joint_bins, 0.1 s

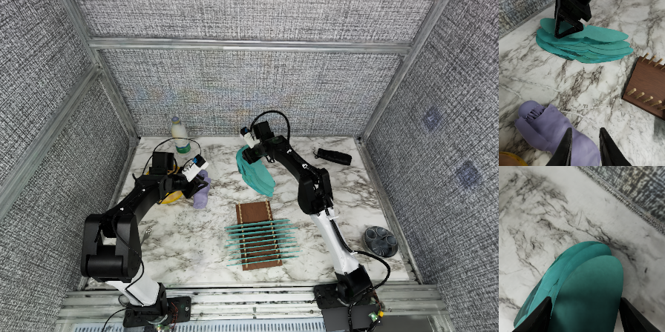R joints 21 154 142 -40 -8 -14, 601 -36 51, 51 36 -78, 62 -79 4, 68. L joints -6 96 64 -21 38 39, 397 162 136, 41 -66 -63, -84 -54 1, 25. Camera -123 50 896, 61 -7 -79, -8 -100 3

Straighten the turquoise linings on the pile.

128 128 129 127 128 128 180 128 128 128 128 128 128 70
